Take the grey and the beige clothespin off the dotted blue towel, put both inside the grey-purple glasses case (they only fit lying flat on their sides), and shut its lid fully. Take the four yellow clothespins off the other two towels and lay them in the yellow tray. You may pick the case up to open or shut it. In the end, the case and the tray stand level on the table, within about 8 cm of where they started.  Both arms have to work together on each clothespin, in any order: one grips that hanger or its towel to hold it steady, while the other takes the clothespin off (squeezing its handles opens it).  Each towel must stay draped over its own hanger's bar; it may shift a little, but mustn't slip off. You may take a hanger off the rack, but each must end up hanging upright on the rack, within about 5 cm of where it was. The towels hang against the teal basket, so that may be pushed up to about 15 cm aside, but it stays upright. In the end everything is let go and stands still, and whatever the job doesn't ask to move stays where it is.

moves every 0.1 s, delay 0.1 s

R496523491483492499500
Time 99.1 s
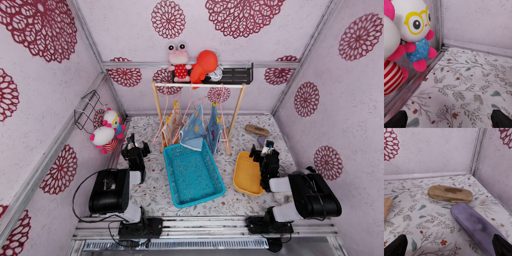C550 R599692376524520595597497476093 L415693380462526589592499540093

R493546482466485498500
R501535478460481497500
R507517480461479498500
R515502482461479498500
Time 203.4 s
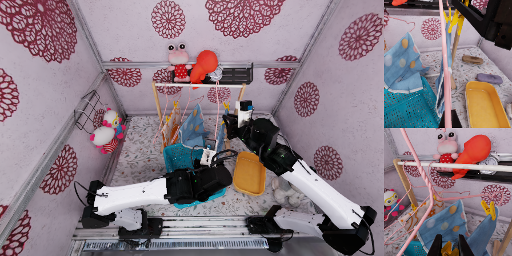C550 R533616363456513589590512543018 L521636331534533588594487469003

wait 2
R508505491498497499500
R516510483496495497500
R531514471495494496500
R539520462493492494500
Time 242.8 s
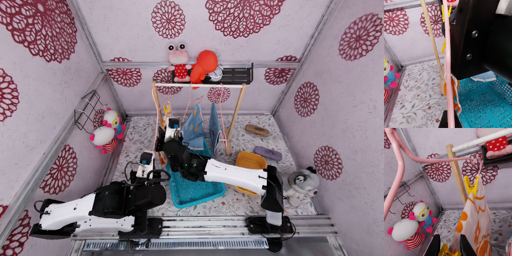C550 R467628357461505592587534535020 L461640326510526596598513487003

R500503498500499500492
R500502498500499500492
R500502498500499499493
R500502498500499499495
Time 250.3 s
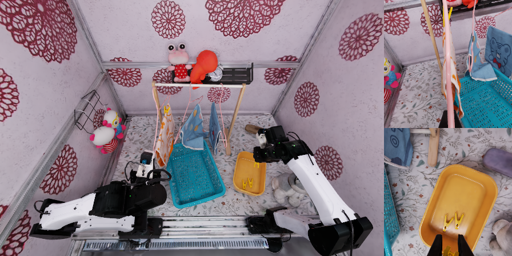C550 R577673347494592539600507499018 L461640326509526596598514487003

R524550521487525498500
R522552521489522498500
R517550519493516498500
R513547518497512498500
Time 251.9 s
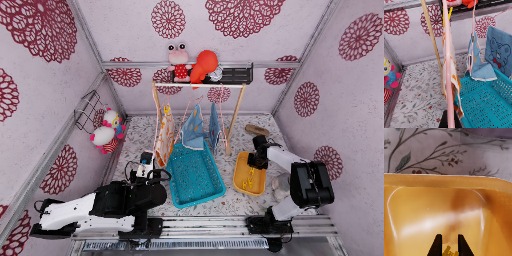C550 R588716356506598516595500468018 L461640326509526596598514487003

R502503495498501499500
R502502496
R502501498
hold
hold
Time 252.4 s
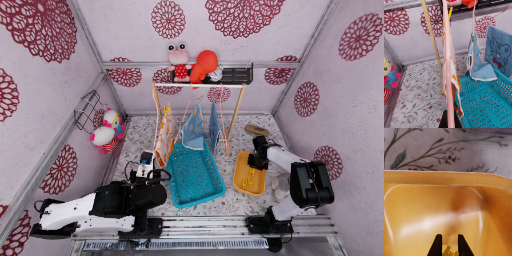C550 R588717356507599515595499467018 L461640326509526596598514487003

hold
hold
hold
hold
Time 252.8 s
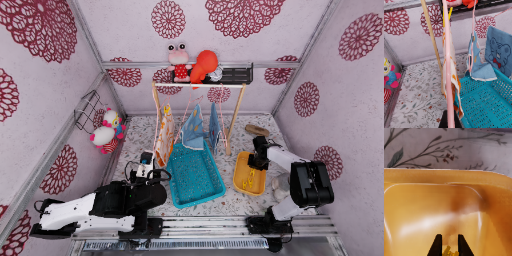C550 R588717355507599515594498467018 L461640326509526596598514487003

hold
R499499501500500500514
R499499501500500500505
R499499501500500500511
R499499502500500500506
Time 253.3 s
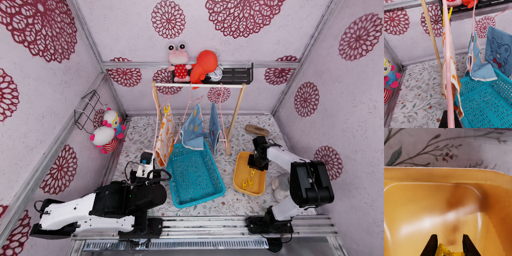C550 R588717355507599514594498467028 L461640326509526596598514487003

R500499502501500500510
R499499502501500500506
R500490490496500499500
R500481478491500499500
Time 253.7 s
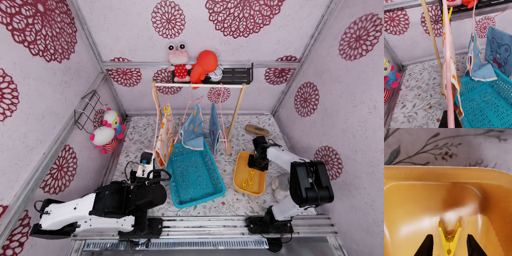C550 R589717355507599513594498467037 L461640326509526596598514487003

R498459479494499499500
R496441483498498500500
R491427489506493501500
R486424491510488502500
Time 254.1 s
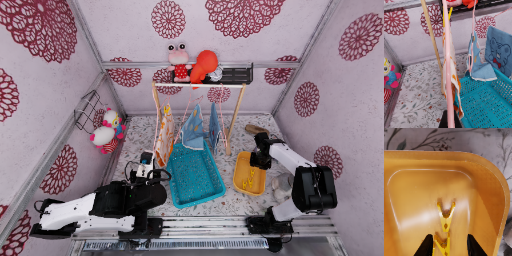C550 R588702353507599513594497467037 L461640326509526596598514487003

R480431485513481503500
R476438481514475503500
R472444479516471504500
R469445480518469504500
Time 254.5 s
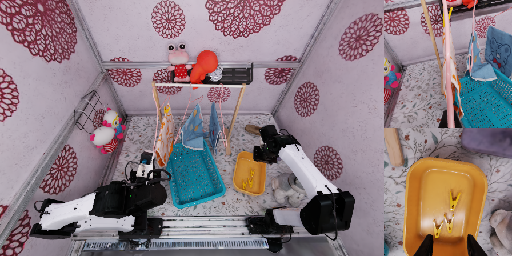C550 R583683350503596528598502482037 L461640326509526596598514487003

R467444483520468504500
R466443484522467505500
R467440489524470505500
R469438492526472505500
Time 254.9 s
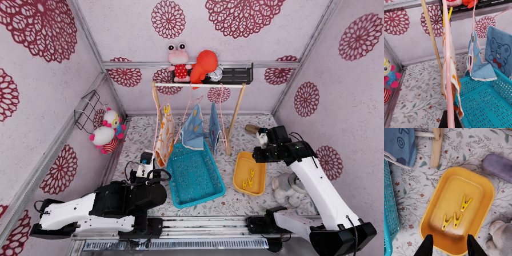C550 R574663345488586549599506514037 L461640326509526596598514487003

R465434498529478505500
R462432504532482506500
R451431511534488509500
R446430517536494512500
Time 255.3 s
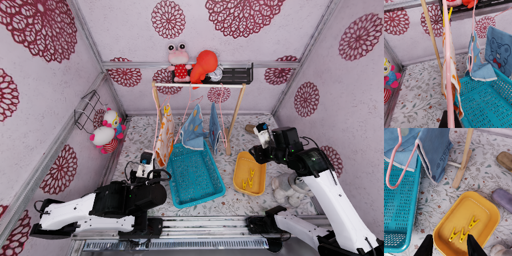C550 R564648343474573563594504534037 L461640326509526596598514487003

R438436521534501516500
R435440524532507520500
R433450528529512523500
R434458530526515524500
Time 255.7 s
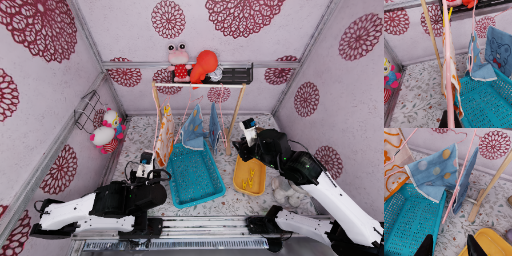C550 R542634345461550577590502544037 L461640326509526596598514487003

R436464530524518525500
R437463529524518525500
R438463527523518526500
R440464525522518525500
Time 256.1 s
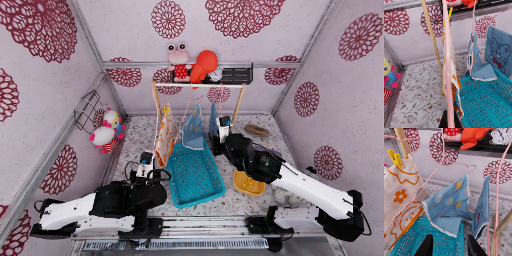C550 R518630352465529589593506535037 L461640326509526596598514487003

R438468524520516523500
R435469522518513521500
R437472520515510517505
R440475519511507514505
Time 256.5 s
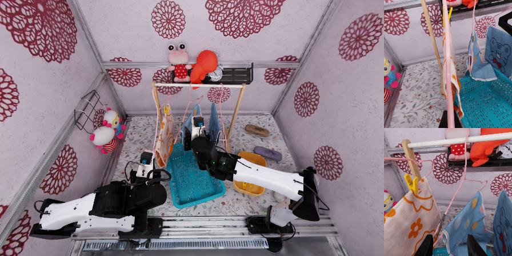C550 R491631362475510596596514524039 L461640326509526596598514487003

R454476514509504511506
R467477510507502509500
R484480503505501507500
R493482500504500506500
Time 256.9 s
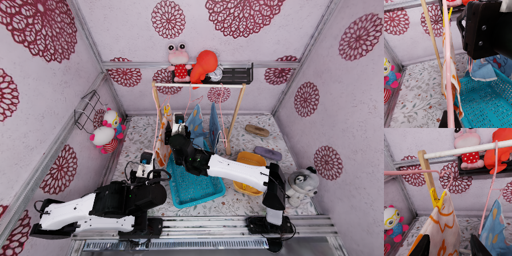C550 R478629366478504597596518521044 L461640326509526596598514487003

R498486497503500504500
R498489497503500503500
R498489497503499503500
R497490497503499503500
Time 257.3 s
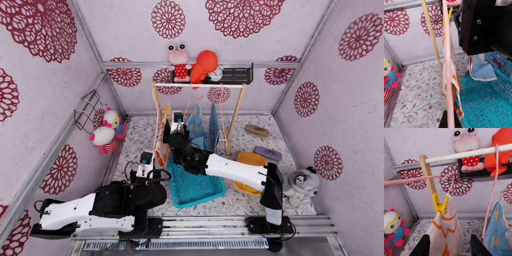C550 R477627367478502598596520521044 L461640326509526596598514487003

R497491498502499503500
R498493498
R499497499
hold
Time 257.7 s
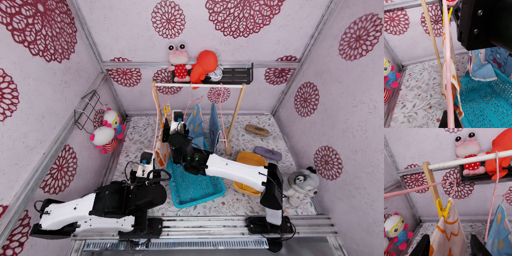C550 R477624366478500598595522522044 L461640326509526596598514487003

R499503500
R499504501
R499504501
R499503500
R500503500
R500502500
R500503500
R500503500
R500502500
R495511507495498497500
R490519514490495494500
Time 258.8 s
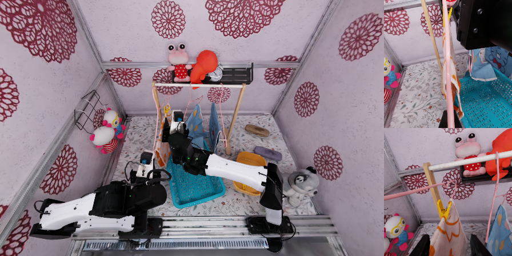C550 R477625366478500597595521522044 L461640326509526596598514487003

R487512525489495497500
R488502533489496500500
R492498535492498502500
R494499531494498501500
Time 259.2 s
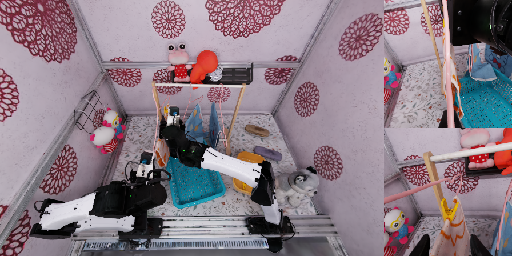C550 R472626373475508596595521523044 L461640326509526596598514487003

R493506526495498500500
R492507524496498499500
R494505523498499501500
R496501522
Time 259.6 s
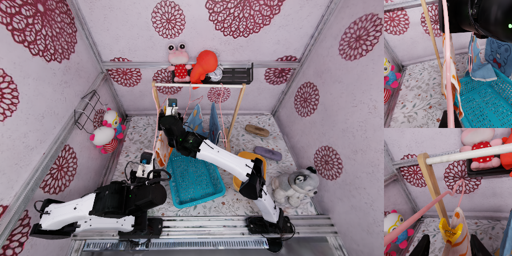C550 R469627383474512596595522523044 L461640326509526596598514487003

R499498515
R501495509
R502496503
R502496502
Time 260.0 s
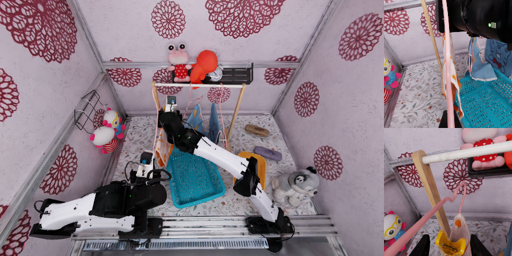C550 R469628386474512596595522523044 L461640326509526596598514487003

R502495502
R502495502500501503500
R502495502500501503500
R502496503
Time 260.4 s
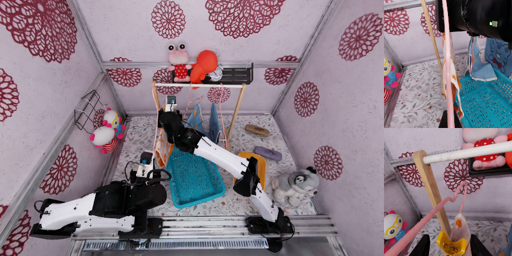C550 R469626386473512596594524523044 L461640326509526596598514487003

R501501503
R500503502
R499503501
R499502499
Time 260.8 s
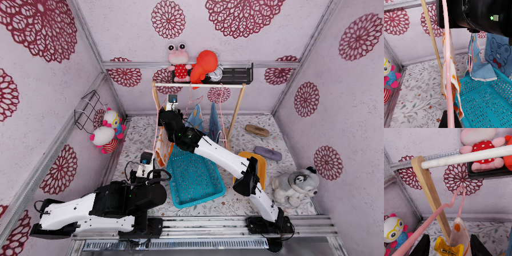C550 R469626387474512596594525522044 L461640326509526596598514487003

hold
R500498499
R500498499
R500498499
R500498499
R500498499
R503497498501500501495
R505496498501499501495
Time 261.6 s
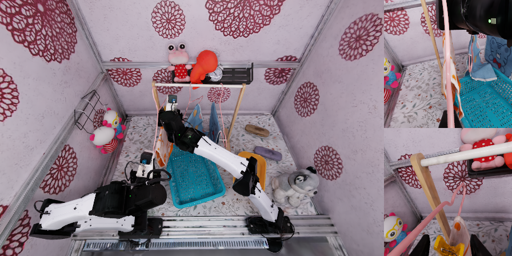C550 R469627387474512596594524522044 L461640326509526596598514487003

R504496498501499501492
R505487496501500503492
R506484496501500503492
R506485496501500502494
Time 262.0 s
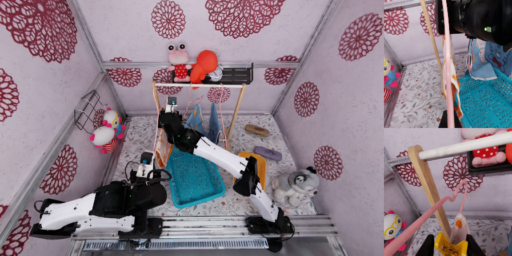C550 R468630387474513596594524522034 L461640326509527596598514487003

R505485496
R505485496
R505485496
R505487497
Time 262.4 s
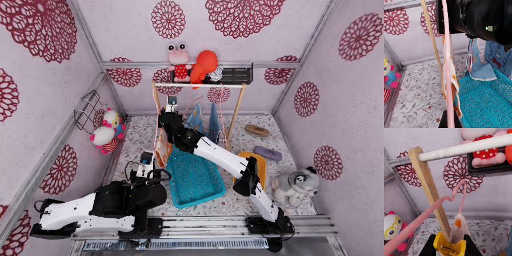C550 R469629387474513596594524522030 L461640326509526596598514487003

R504489497
R504489497
R504490497501500502495
R503493497501500501495
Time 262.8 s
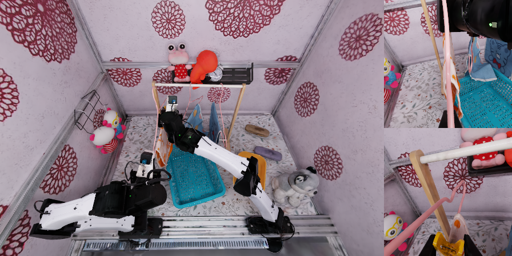C550 R469627387474512596594525523029 L461640326509526596598514487003

R502498498501500501492
R500502499500500500492
R500504500500500500492
R498506501500500499492
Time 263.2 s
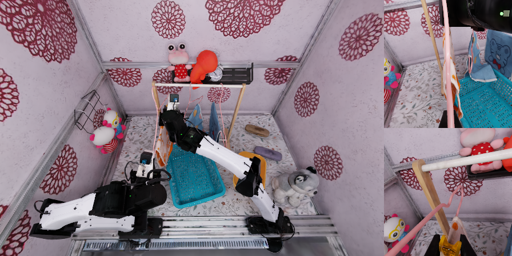C550 R470624386473511596594526523021 L461639326509525596598513487003

R498508502500500499492
R498508502500501499492
R498507502500501499492
R498505501500501500506
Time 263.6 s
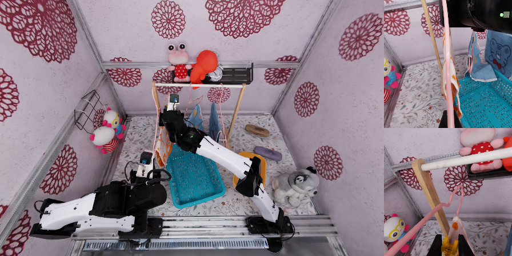C550 R470625386473511596594526523018 L461639326509526596598514487003

R499505502
R499505502
R499505502
R499505501
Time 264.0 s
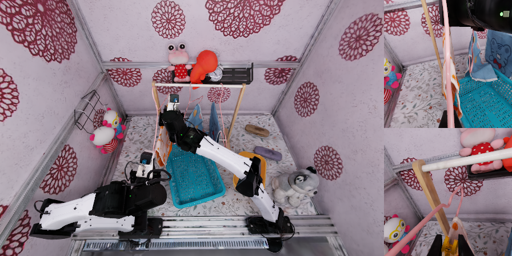C550 R470625386473511596594526523018 L461639326509526596598514487003

R499505502
R499505502
R499505502
R498505501
R498505501
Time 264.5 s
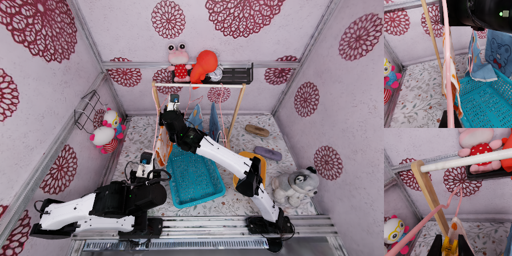C550 R471625386474511596594526522018 L461639326509526596598514487003

R498505501
R498504501
R498505501
R498504501
R499502501
hold
